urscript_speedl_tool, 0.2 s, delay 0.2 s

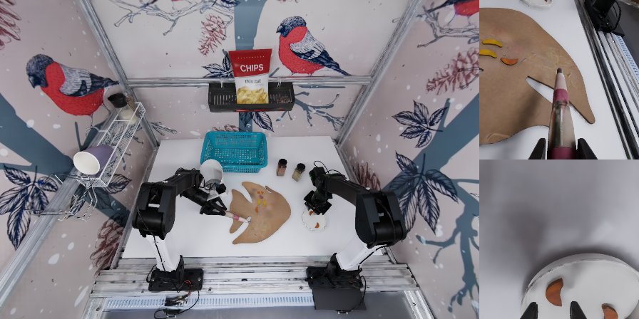R 340 861 393, 1 100 -3, 68 -3 -74, 24. L -73 788 360, 81 52 -28, -11 -33 -94, 24. Camera 891, 0 77 63, 100 0 0

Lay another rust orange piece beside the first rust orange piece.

speedl(in_tool([0.001, 0.001, 0.002, 0.00, 0.00, 0.00]), a=5) # right
rq_move(184) # right
speedl(in_tool([0.000, 0.000, 0.000, 0.00, 0.00, 0.00]), a=5) # left
rq_move(255) # left
